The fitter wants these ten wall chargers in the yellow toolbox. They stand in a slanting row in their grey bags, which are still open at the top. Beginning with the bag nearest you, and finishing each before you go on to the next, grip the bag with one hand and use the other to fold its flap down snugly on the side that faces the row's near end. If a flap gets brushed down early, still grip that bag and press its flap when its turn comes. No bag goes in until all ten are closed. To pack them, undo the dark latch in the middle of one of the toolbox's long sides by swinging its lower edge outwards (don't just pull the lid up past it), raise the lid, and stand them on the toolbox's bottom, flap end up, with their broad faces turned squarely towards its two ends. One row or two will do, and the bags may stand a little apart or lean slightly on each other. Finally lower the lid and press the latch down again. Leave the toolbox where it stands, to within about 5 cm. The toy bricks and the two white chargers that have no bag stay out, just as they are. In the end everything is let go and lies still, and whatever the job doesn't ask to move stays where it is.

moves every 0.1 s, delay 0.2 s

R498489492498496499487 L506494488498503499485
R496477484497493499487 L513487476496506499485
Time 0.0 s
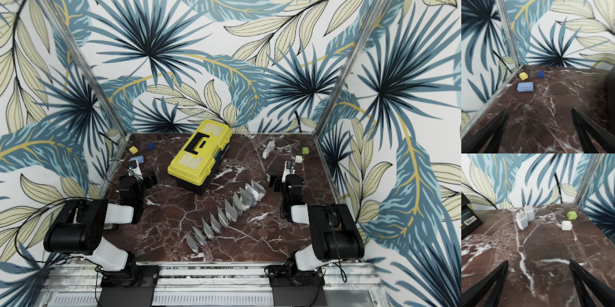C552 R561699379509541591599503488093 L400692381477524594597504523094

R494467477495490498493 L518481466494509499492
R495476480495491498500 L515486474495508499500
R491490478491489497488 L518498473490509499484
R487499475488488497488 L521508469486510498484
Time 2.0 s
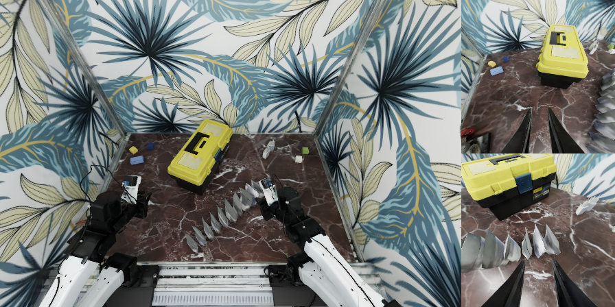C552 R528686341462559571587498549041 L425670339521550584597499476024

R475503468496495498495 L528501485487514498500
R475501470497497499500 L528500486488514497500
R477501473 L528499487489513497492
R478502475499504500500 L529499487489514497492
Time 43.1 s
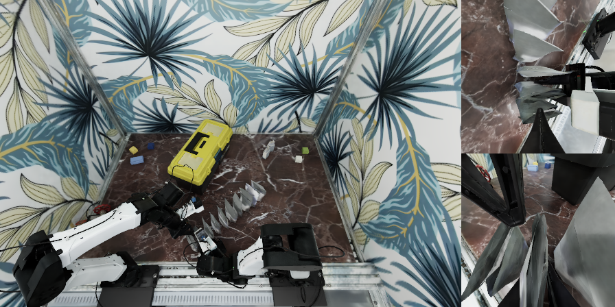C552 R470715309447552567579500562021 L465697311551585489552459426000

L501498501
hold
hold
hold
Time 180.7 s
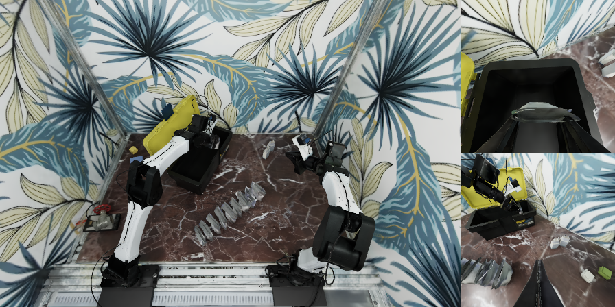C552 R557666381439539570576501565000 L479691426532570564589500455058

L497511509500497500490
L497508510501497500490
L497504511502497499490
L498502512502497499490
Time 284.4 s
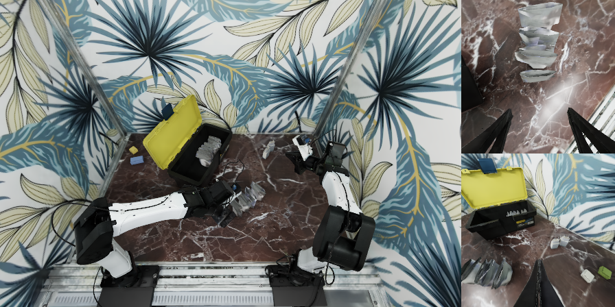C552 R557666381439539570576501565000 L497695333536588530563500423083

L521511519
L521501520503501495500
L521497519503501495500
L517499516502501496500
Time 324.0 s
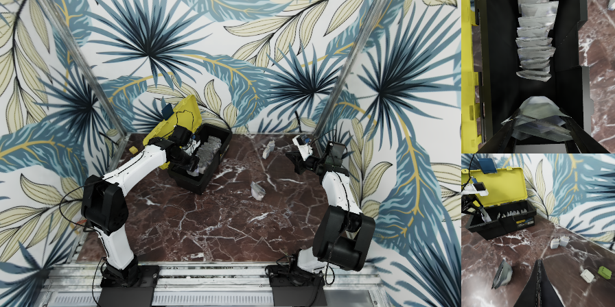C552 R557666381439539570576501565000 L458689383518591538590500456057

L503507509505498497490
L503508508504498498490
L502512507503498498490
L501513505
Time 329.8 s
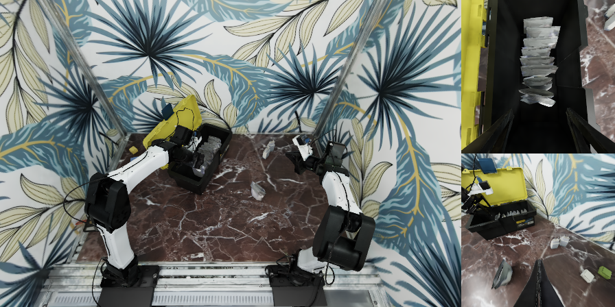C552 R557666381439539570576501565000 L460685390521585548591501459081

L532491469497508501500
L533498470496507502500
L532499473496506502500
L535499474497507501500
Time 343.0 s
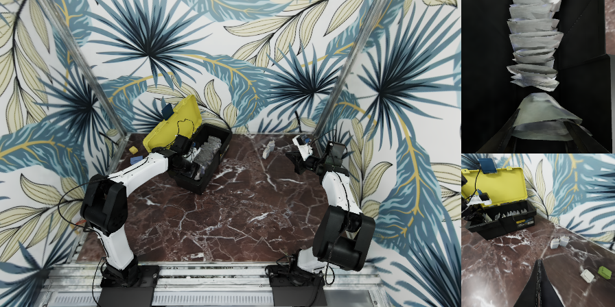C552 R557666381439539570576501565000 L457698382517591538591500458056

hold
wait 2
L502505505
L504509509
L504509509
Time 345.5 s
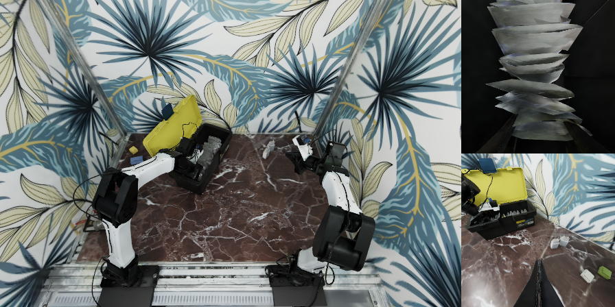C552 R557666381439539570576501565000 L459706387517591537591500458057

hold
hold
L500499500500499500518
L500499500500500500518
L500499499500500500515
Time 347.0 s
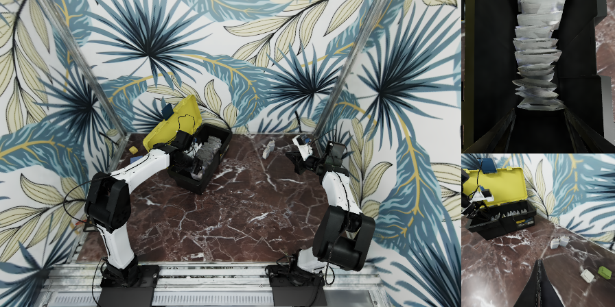C552 R557666381439539570576501565000 L458691386520588544591500458076

L479453471520498486500
L478464476521499485505
L477468480523500484500
L487476489518501488500
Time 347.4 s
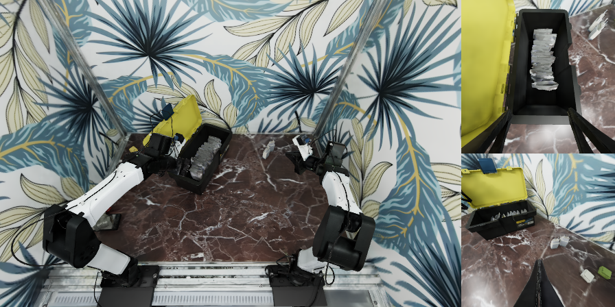C552 R557666381439539570576501565000 L447672374527574561592498462085

L488476489520502488500
L486475488522503487500
L488482488517503489500
L485476490520503489505
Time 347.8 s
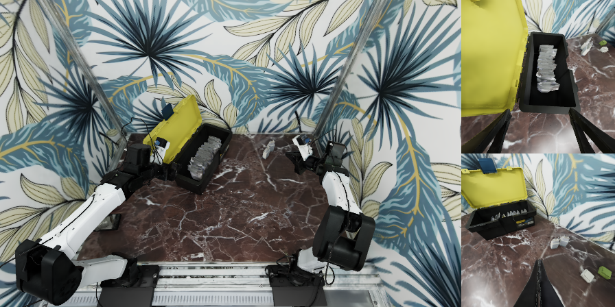C552 R557666381439539570576501565000 L440668370532561572593493464087

L484474492523504488505
L474482491525503487500
L470480495528503487500
L473479503529505487500
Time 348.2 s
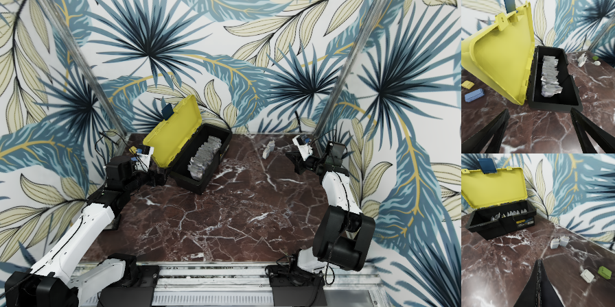C552 R557666381439539570576501565000 L428665366534543584594488468091

L478479507528507488500
L487478507524508491500
L494478508522508493500
L497478507520508494500
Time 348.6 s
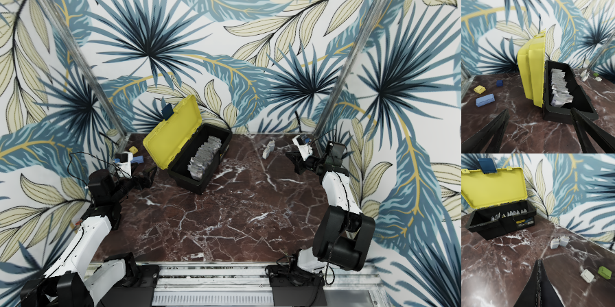C552 R557666381439539570576501565000 L417665368535523591593483469091

L496483506518506495500
L498486503514505496500
L504486502511505498500
L508486502508504499500
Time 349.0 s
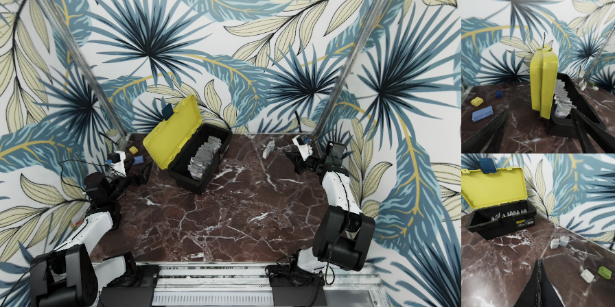C552 R557666381439539570576501565000 L413664372538508592591481464091

L509490504506504500500
L508493505504503500500
L508494507504503500500
L508491508504502500500
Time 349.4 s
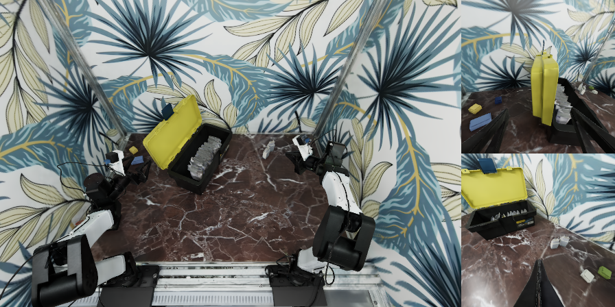C552 R557666381439539570576501565000 L412662373539503592591482462091

L506489506504502500500
L504489503504501500500
L503490501504501500500
L504492501503501500500
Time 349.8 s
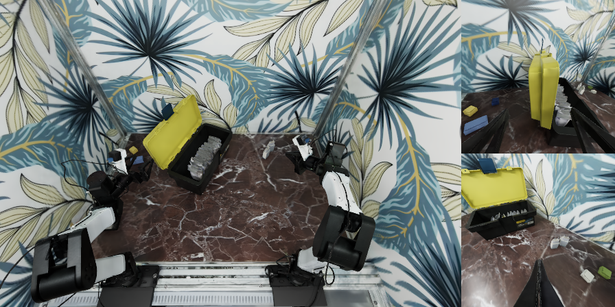C552 R557666381439539570576501565000 L414662375540502591590482461092

L504492500503501500500
L504493500503501500500
L503493500
L502495500
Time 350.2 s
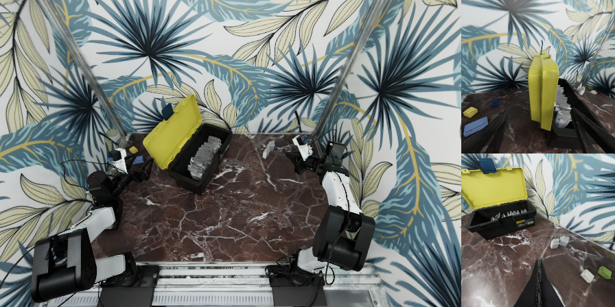C552 R557666381439539570576501565000 L414662375540502591590482461092

L501497500
hold
hold
hold
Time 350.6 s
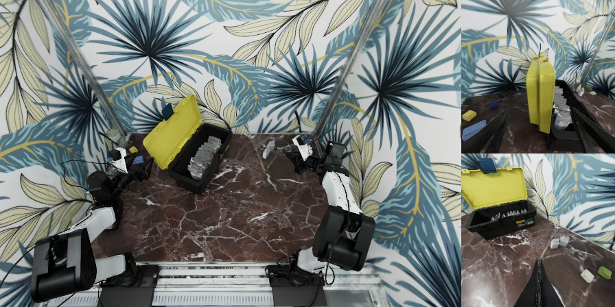C552 R557666381439539570576501565000 L415660375541499591590483460092

hold
L505500509500500501500
L509499516501500502500
L509500517
L505501515
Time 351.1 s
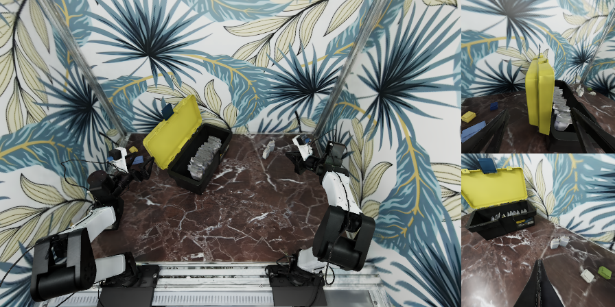C552 R557666381439539570576501565000 L416660376542499591590483459092

L502500513501498502500
L502500513501498502500
L502500511
L501501508
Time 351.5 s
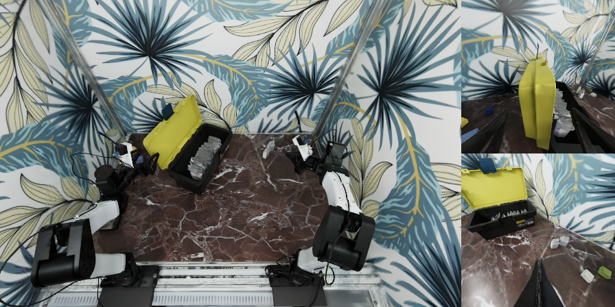C552 R557666381439539570576501565000 L419660381542499591589483458092

L500501507
L501501508
L502502509
L502502508
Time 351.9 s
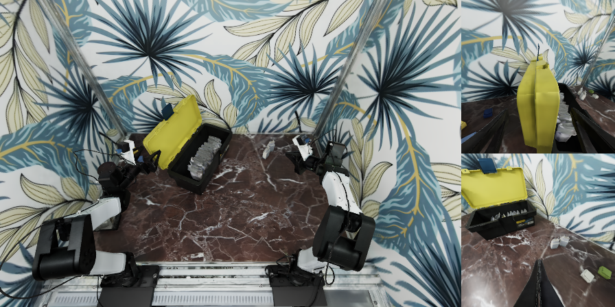C552 R557666381439539570576501565000 L420659384541499591590483459092

L500502505
L499502502
L499502501
L499502501
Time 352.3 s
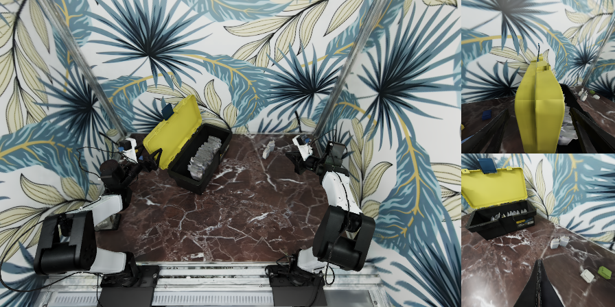C552 R557666381439539570576501565000 L421659386541499591590483459092

L499502501
L500502500
hold
hold
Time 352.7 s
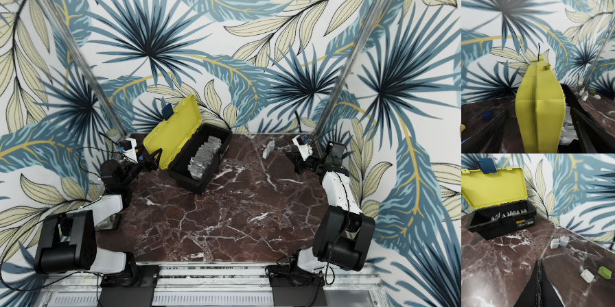C552 R557666381439539570576501565000 L421660386541499591590484460092

L500501500500500500460
L500501500500500500460
L500501500500500500467
L500501500500501500488
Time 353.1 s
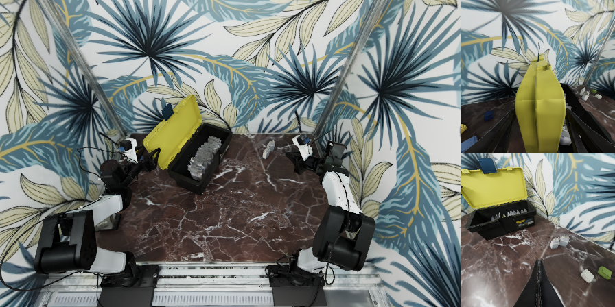C552 R557666381439539570576501565000 L420660386540499591590485460063

L502501499499502500493
L502500499499502500494
L502500499500502500495
L502500499500502500495
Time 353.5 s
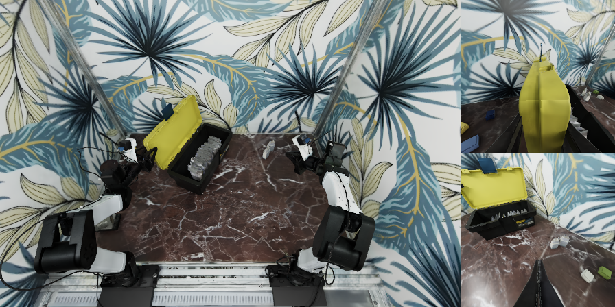C552 R557666381439539570576501565000 L420660387539499592591485461046

L506499497501502504505
L510498496502502508500
L517496493505501514500
L523495490507501520500
L527496488509501523500
L528497486510500525500
L528500485510500525500
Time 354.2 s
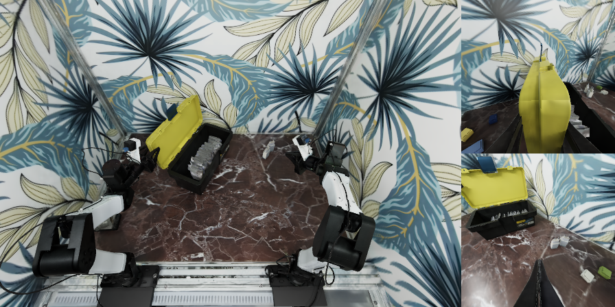C552 R557666381439539570576501565000 L424659386540499592592498460046

L528502485510500526500
L528504485509499526500
L527506485509499526500
L526509485509499526500
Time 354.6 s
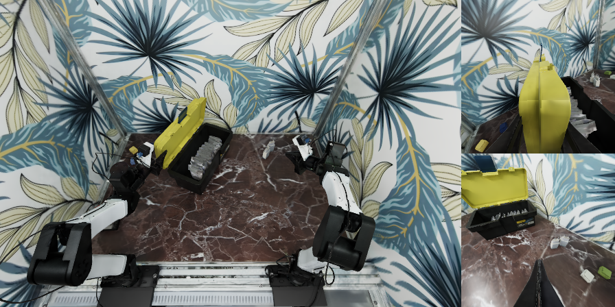C552 R557666381439539570576501565000 L432658382541498591589525461046

L525510486510499525500
L524513486510499525500
L523514487510499525500
L521516487510499525500
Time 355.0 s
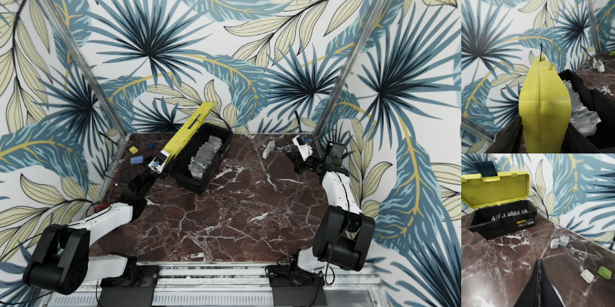C552 R557666381439539570576501565000 L441660378541499591579551465046

L521518488510499525500
L520520488510499526500
L519522489510499526500
L517524490510499526500
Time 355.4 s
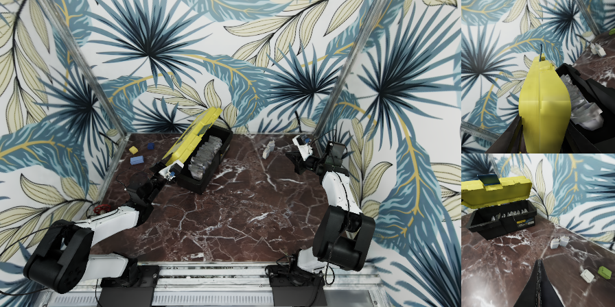C552 R557666381439539570576501565000 L448664375541499591563572472046

L516525490510499526500
L513525491509498524500
L510523492508498522500
L507520493507498518500
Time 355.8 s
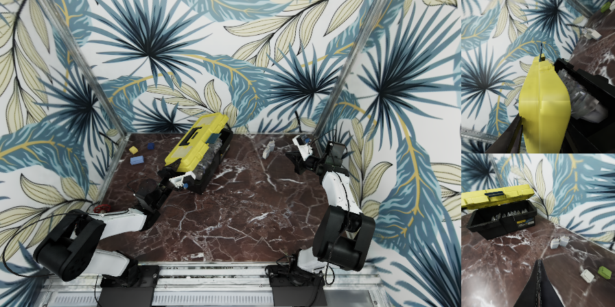C552 R557666381439539570576501565000 L454671372542499591542589481046

L504517495505498515500
L502515495504498512500
L501513496503498510500
L500512496503498509500
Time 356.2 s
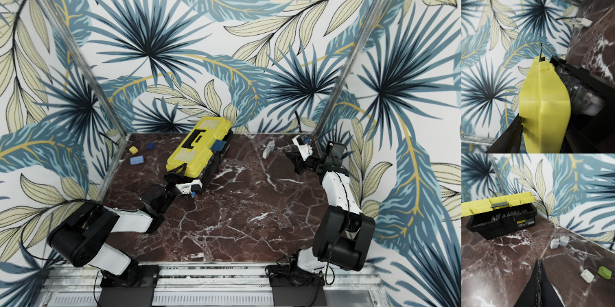C552 R557666381439539570576501565000 L457676371542499591525596489046

L500512496503498509500
L500512496503498509500
L499510496502498507500
L498507497501498504500
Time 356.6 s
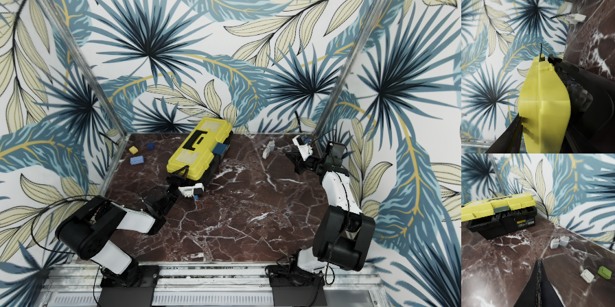C552 R557666381439539570576501565000 L458679371543499590517598493046

L497504497500498502500
L496503497
L496503497
L496503497
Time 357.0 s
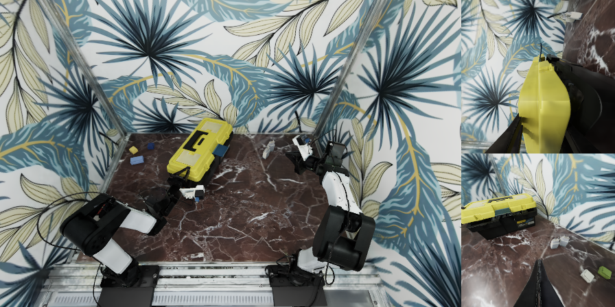C552 R557666381439539570576501565000 L458681370543500590512599495046

L496503497
L497502498
L497502499
L497501500
L497501500
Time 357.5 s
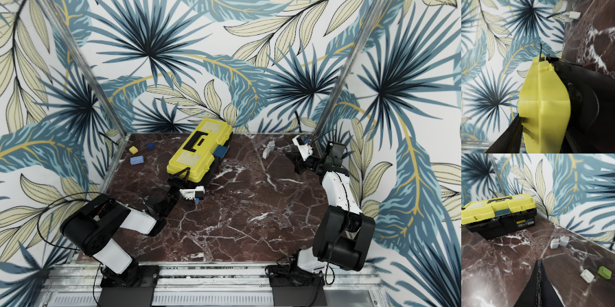C552 R557666381439539570576501565000 L458681370543500590511599495046

L497501500
L498501500
L498501500
L498501501
L498501501
L498501501
L498501501
L498501501
R485502501 L497499501499499498517
R471503502 L497497501498499496517
R460504502500499500500 L498495501498500496511
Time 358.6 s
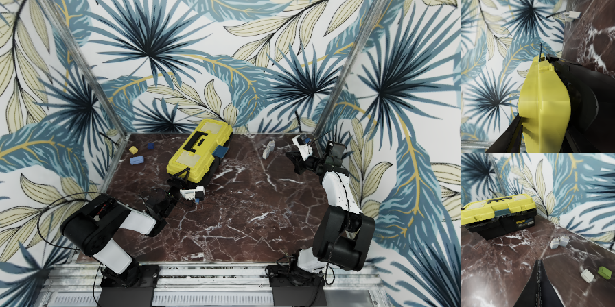C552 R557666381440539570576501565000 L458681369542500591512599495051

R456500503 L500502499497501499500
R459497505502501500500 L501502497
R461497506502502500500 L501502495499502503500
R461498506502503500500 L501503493500502504500
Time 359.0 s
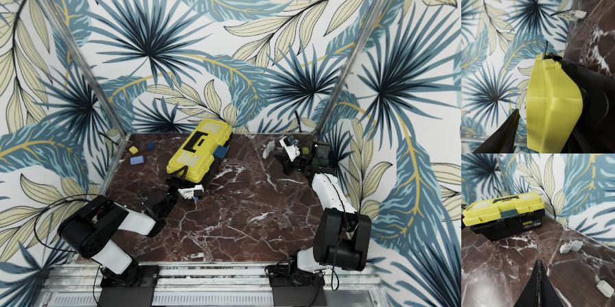C552 R544668381436540566572502569000 L457680369540499591517598494062

R461499507502503500500 L501503491501502505500
R461499507502503501500 L501503490502503506500
R462499508502503501500 L501502488502503506500
R462503509501504501500 L502501486502503507500
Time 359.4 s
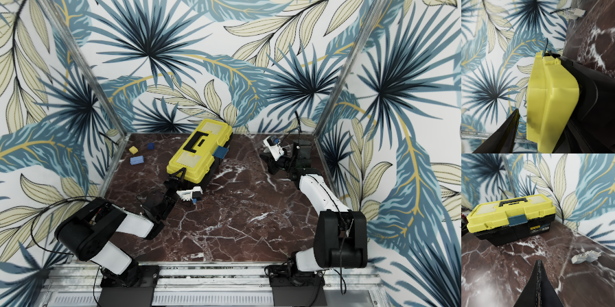C552 R527669382434540564570501571000 L455681367539500592517598493062

R461507510500504501500 L502501485503503507500
R461507514500504501500 L502500484503504507500
R462504518501504501500 L501499484503504506500
R463499521502505501500 L501495483504504506500
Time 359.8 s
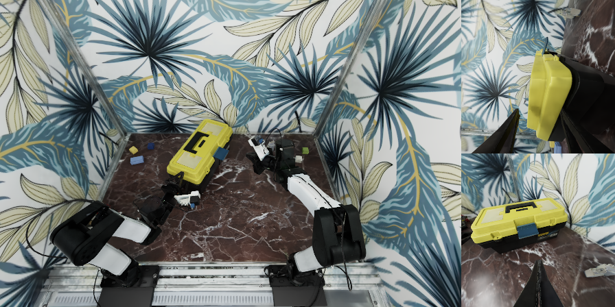C552 R513671383433540563569502572000 L453683362538501592515599492062

R464496523504505501500 L501490482504504503500
R468495523504505502500 L500490482503504502500
R473497522504504502500 L500491484502504501500
R479497519503504502500 L501495487500504501500
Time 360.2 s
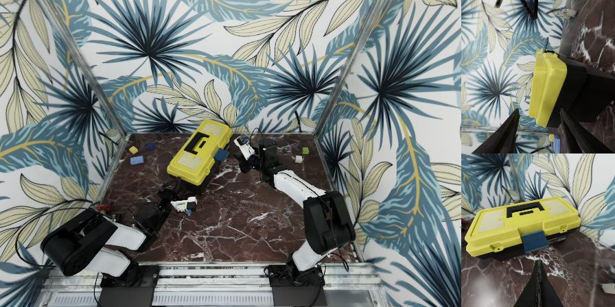C552 R502674386434542562569502572000 L450682357538500593515599494062

R485498515503504502500 L502497489498505500500
R490499511504503502500 L502498490497505498500
R493500510504503502500 L503498491496505498500
R494501509503502502500 L503501492496505499500
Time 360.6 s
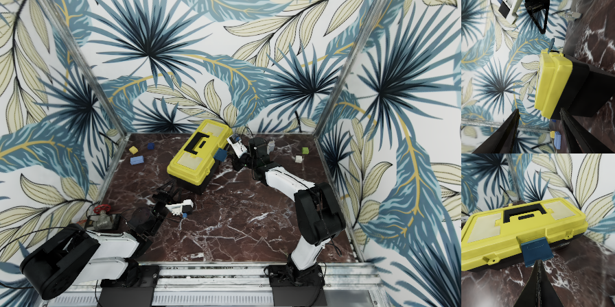C552 R496676390435542563570502571000 L447679353538497593519598495062

R493503507502502502500 L504502493496505499500
R493504505 L503503494495505500500
R493505505 L504502494496505500500
R494505505 L504501494496505500500
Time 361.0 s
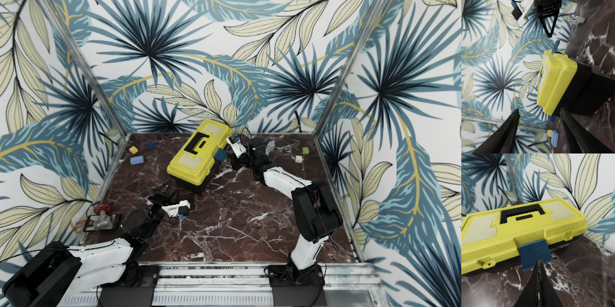C552 R496677392435541564571501571000 L446676350538497593525597494062

R495504504 L505504496497505502500
R496503503 L507507498497505503500
R496502502 L507507499498505504500
R496502502 L508504500499505504500
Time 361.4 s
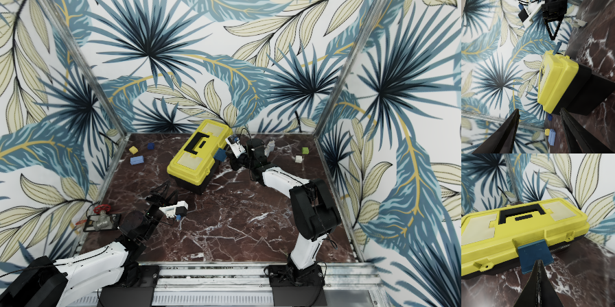C552 R495678392435540565571501571000 L445675349538497593529595492062

R496502502 L508501500500505504500
R497503501 L508501500500505504500
R499502501 L507499500500504503500
L505498500501503503500
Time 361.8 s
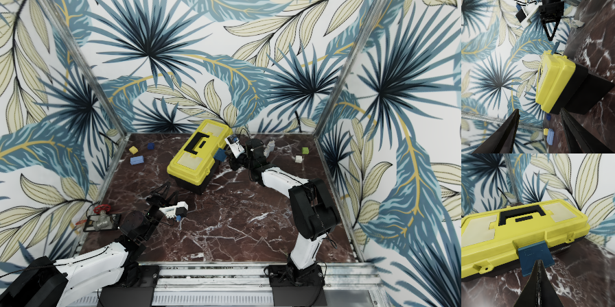C552 R494678393435539565571501570000 L445676348539498592528595490062

L504496501501502502500
L502495502
L501494502
L500496501
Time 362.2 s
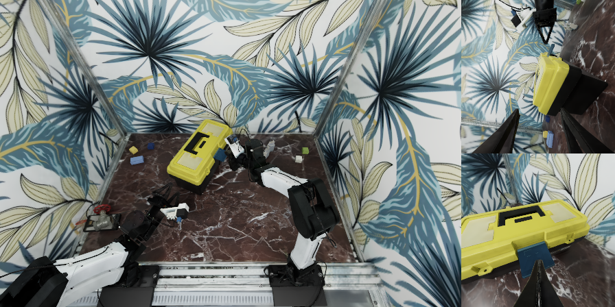C552 R494678393435538566572501570000 L447678348542500591525596488062

hold
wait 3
R499508500
R499516500500501500500
R498522500
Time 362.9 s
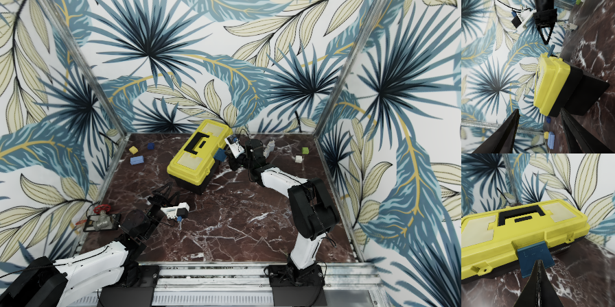C552 R494679393436538566572501570000 L447677348542500591525596488062

R497521501
R495515504
R494512504
R495508503
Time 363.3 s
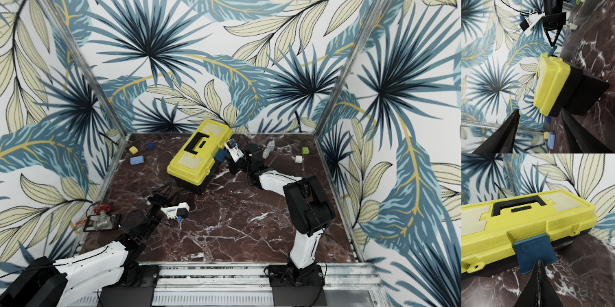C552 R494686393436540566572501569000 L447677348542500591525596488062

R495507503
R495505503
R494506503
R494505502
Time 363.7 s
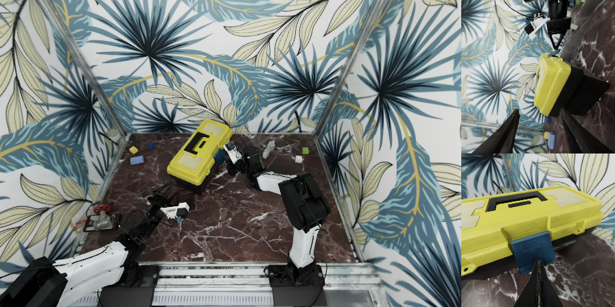C552 R492690394436539566572501569000 L447677348542500591525596489062

R493503503
R492501504
R492500504
R493497505
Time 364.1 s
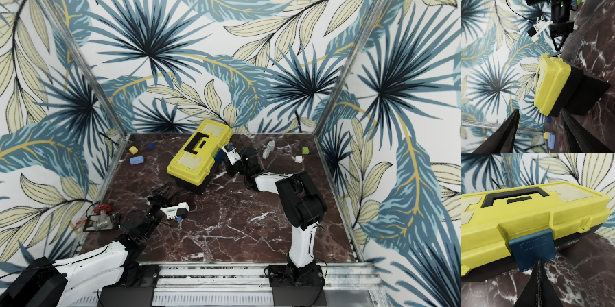C552 R491693394436540566572501569000 L447677348542500591525596489062

R495492505
R496489506503500501500
R496489506503500501500
R496489506503500501500
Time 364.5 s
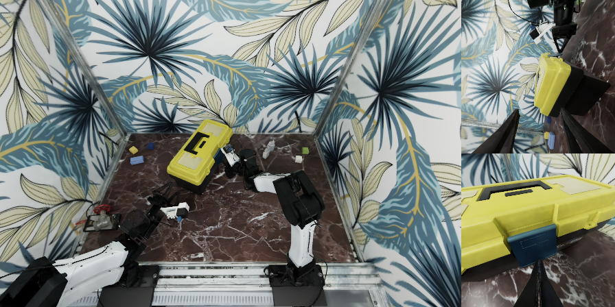C552 R490695394437541566572502569000 L447677348542500591525596489062

R496489506503500501500
R497491504
R498495502
hold
hold
